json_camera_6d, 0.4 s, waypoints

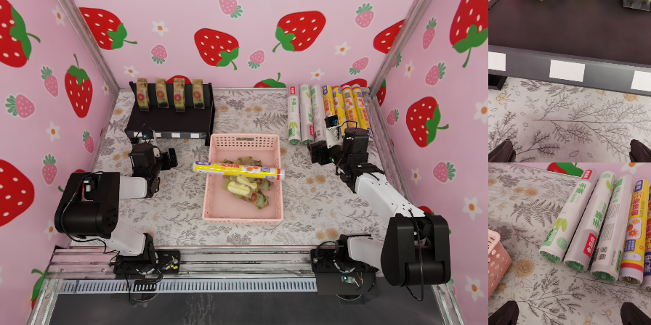R 261 -66 907, -22 -41 88, 96 -25 12, 85. L -316 -38 992, -9 -46 88, 99 -11 4, 94. Camera 889, -1 -51 -86
{"right": {"position": [0.261, -0.066, 0.907], "rotation": [-0.168, -0.875, -0.453, 0.961, -0.249, 0.123], "gripper": 0.085}, "left": {"position": [-0.316, -0.038, 0.992], "rotation": [-0.077, -0.880, -0.469, 0.993, -0.110, 0.044], "gripper": 0.094}}

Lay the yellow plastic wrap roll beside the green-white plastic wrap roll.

{"right": {"position": [0.192, -0.053, 0.864], "rotation": [-0.473, -0.772, -0.425, 0.731, -0.613, 0.301], "gripper": 0.075}, "left": {"position": [-0.316, -0.038, 0.992], "rotation": [-0.077, -0.880, -0.470, 0.993, -0.110, 0.044], "gripper": 0.094}}
